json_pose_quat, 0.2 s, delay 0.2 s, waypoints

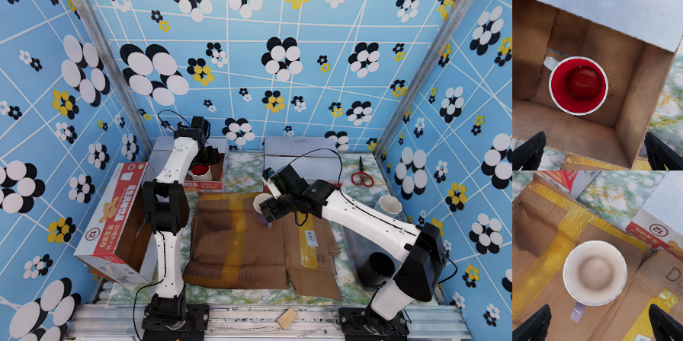R 306 2 202, 45 32 -83, 59 -81 1, 92. L 515 281 158, 35 6 -94, 29 -95 5, 92. Camera -124 62 886, 64 1 -76, 2 -100 1
{"right": {"position": [0.306, 0.002, 0.202], "rotation": [0.085, -0.910, -0.297, -0.277], "gripper": 0.092}, "left": {"position": [0.515, 0.281, 0.158], "rotation": [0.001, -0.972, -0.151, -0.180], "gripper": 0.092}}

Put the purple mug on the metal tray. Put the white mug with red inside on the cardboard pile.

{"right": {"position": [0.298, 0.002, 0.196], "rotation": [0.076, -0.913, -0.304, -0.261], "gripper": 0.093}, "left": {"position": [0.520, 0.301, 0.147], "rotation": [0.022, -0.973, -0.169, -0.156], "gripper": 0.093}}
